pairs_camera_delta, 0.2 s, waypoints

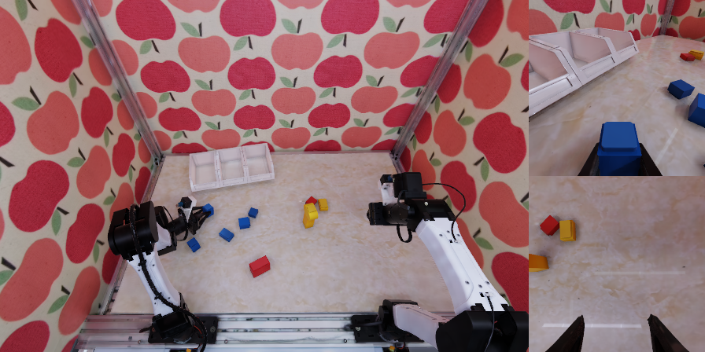R 365 124 794, 2 19 98, 100 0 -2, 59. L -234 138 986, 71 -40 58, 69 51 -51, 31. Camera 883, -2 -64 -77

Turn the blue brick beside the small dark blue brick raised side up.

R: position x=+0 y=+0 z=+0 rotation rx=+0.0 ry=+0.2 rz=+0.0 grip=+1 | L: position x=-2 y=+6 z=+1 rotation rx=+1.6 ry=+0.0 rz=-0.1 grip=-12
